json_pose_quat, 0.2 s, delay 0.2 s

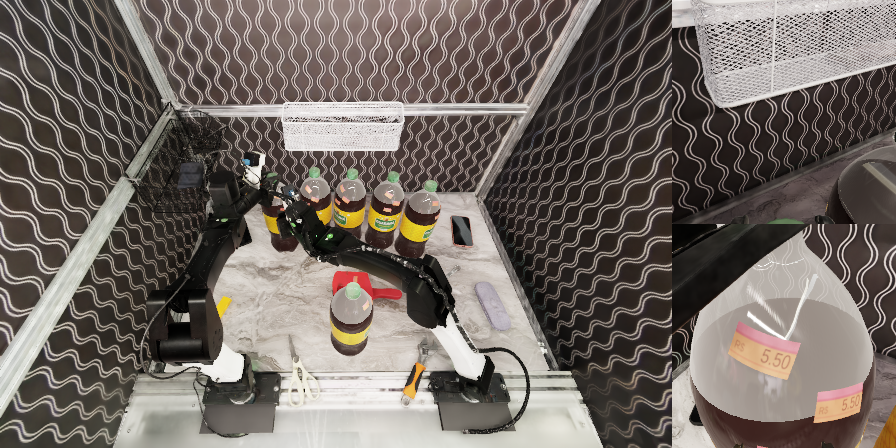R 433 207 248, 80 51 -32, 51 -86 -8, 33. L 489 236 336, 88 -46 -14, -46 -89 0, 31. Camera -124 57 884, 62 -1 -78, -1 -100 0
{"right": {"position": [0.433, 0.207, 0.248], "rotation": [0.186, -0.788, -0.191, -0.554], "gripper": 0.033}, "left": {"position": [0.489, 0.236, 0.336], "rotation": [0.155, 0.733, -0.181, 0.637], "gripper": 0.031}}

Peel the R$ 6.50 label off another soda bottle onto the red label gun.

{"right": {"position": [0.433, 0.206, 0.248], "gripper": 0.023}, "left": {"rotation": [0.155, 0.733, -0.182, 0.637], "gripper": 0.026}}
